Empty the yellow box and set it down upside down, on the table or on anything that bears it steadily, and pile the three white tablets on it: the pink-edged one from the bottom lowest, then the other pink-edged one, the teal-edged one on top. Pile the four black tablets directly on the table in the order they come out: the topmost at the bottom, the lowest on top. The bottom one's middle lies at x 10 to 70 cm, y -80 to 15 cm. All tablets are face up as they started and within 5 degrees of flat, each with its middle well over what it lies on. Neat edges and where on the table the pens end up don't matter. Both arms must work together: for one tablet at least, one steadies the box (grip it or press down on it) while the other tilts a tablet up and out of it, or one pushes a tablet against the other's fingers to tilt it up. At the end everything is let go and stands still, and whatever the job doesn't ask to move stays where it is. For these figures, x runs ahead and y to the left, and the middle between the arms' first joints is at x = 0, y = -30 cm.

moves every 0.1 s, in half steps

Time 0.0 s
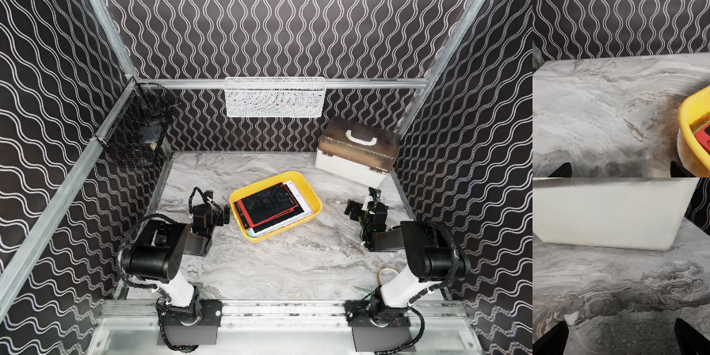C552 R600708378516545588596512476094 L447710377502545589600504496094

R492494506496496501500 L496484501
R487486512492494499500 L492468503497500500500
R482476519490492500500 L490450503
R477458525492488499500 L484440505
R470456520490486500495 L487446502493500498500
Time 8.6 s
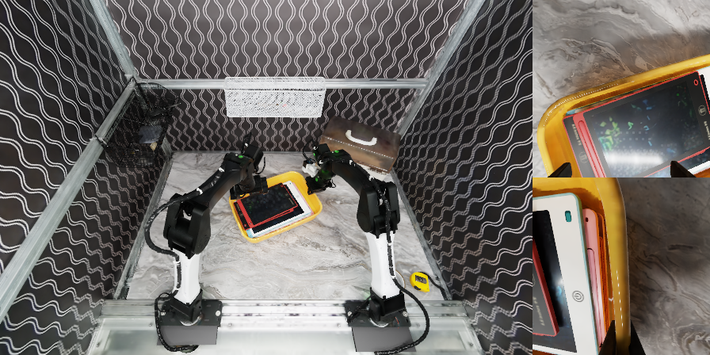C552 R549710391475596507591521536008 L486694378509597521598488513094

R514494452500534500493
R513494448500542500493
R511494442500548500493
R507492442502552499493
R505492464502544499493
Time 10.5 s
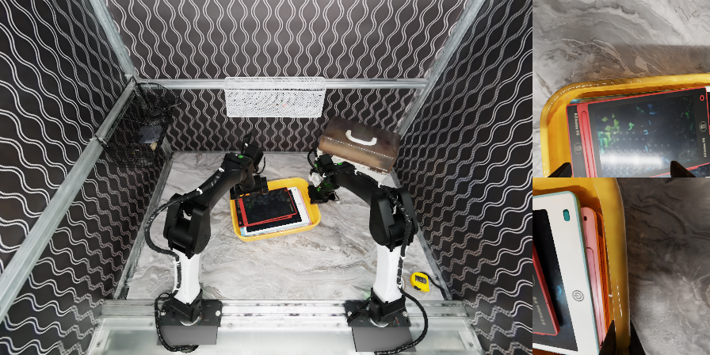C552 R550710379477597510596521516008 L486694378509597521598488513094

R503492510503506500493
R502494509
R502494509
R500494507
R500494507
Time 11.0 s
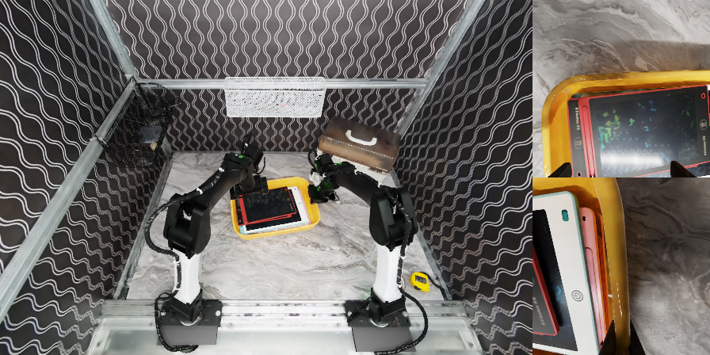C552 R550710379478597511597521513008 L486694378509597521598488513094

R502494506
R499494506
R499494506
R499496506
R501496504
R501496504
R499496506
R499496506
R498496504
R498496504
R498498504
R498498504
R498498504
R498498504
R498498504
hold
R500506503503498498493 L485528496486498501500
R500516503504498495493 L471554492471496502500
R500518503504498495493 L471556492468496501500
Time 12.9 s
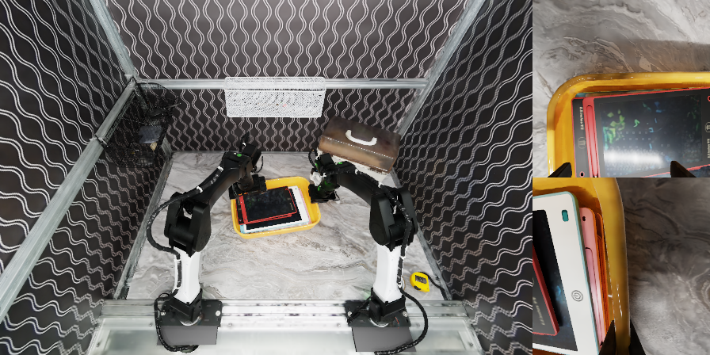C552 R551710380478597511597520513008 L484696379509598517598488516094

R498516501 L482578486474500502500
R498516501 L496586481484504502500
R498516501 L504576482491506502500
R498518501 L506574488493506500500
R498516501 L508568494497506500500
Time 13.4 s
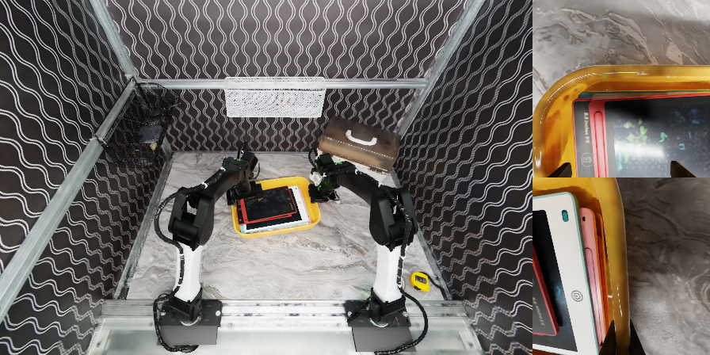C552 R551710380478597512597520513008 L481708378508599510598490519094

R498516501 L508562494
R499514498 L506558491496504501500
R499512496 L507542492496504501500
R501512494 L504534489494504502500
R502512493 L513524488492504503500
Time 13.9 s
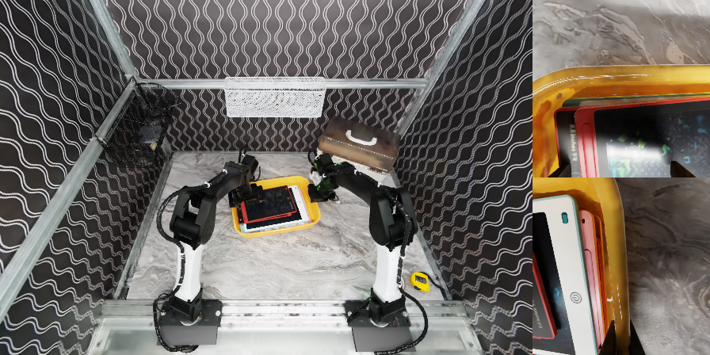C552 R551711381479597514597519514008 L483712379510599512598488518094

R504512492 L523518487492504503500
R503512490 L545514493493504498500
R501512492 L568510496494502489500
R500512493 L576510498496502491500
R498510491 L572512496494500492500
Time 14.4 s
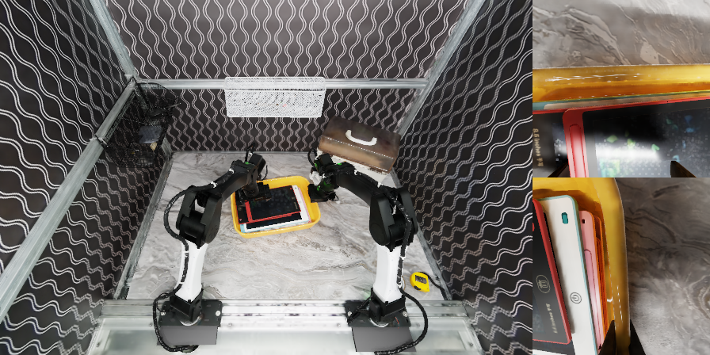C552 R551711381479597514597519514008 L491712381513598513598485516094

R498510491 L563514497493498498500
R498512491 L540518493492498499500
R497512490 L530518490491498502500
R496510491 L525518486491498502500
R496512491 L527518489491498502500
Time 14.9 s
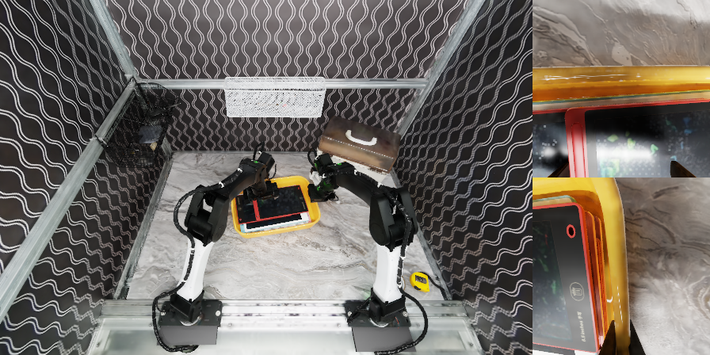C552 R551711381479597515597518514008 L499711382515598513597483516094

R494512489 L527518489491500502500
R494510489 L526518488492500503500
R494512489 L523518487492500503500
R493512488494502499493 L523518487494500502500
R493512488493502500493 L522518489494500502500
